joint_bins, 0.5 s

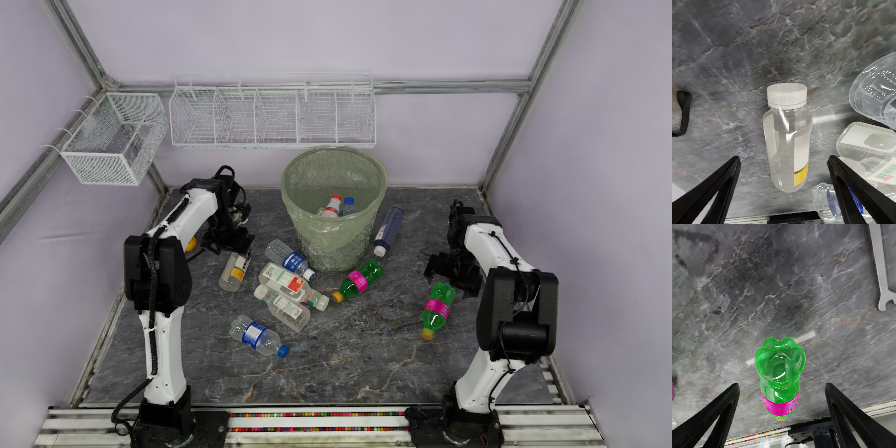R joints -7 101 75 -65 0 21, 309 -336 78, -4 0 -100, -47 -88 1, 89. L joints -7 128 112 -76 0 6, 423 249 76, -4 0 -100, -23 -97 1, 85. Camera -121 -40 885, 62 0 -78, -1 -100 0

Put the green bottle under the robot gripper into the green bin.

128 136 105 159 128 130 245 128 131 102 157 128 124 237
